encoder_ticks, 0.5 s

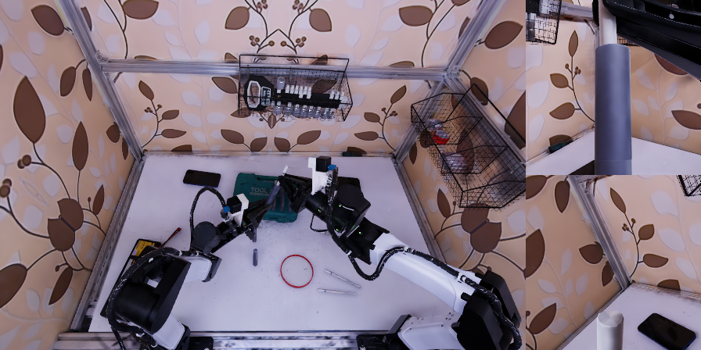R joints 40 81 57 26 -7 25, 344 12 340, 69 73 3, 67 -62 -42, 8. L joints -23 93 27 82 32 -11, 320 61 252, 51 -83 25, -85 -52 1, 13. Camera -107 92 909, 63 -3 -77, -2 -100 3
2505,2972,2700,2339,1973,2329,8,1783,3101,2358,2984,2411,1927,13

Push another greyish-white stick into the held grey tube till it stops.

2534,2993,2651,2423,2015,2320,0,1778,3098,2356,2987,2394,1928,0
